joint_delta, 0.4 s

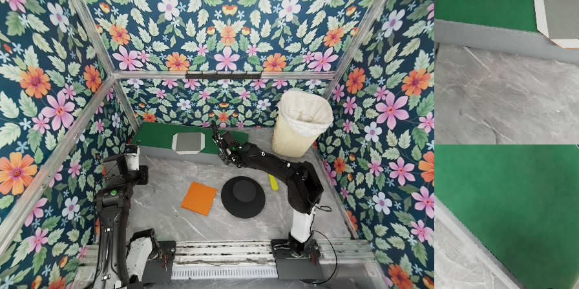R joints 42 109 88 -34 22 -8, 408 -30 161, 64 8 -76, 54 -75 38, 47. L joints 13 46 53 -46 9 8, 256 338 255, 77 3 -64, 2 -100 -2, 39. Camera -146 42 898, 64 -2 -77, -2 -100 1

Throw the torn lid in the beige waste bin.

R640611544749616043499 L501496494502510495501
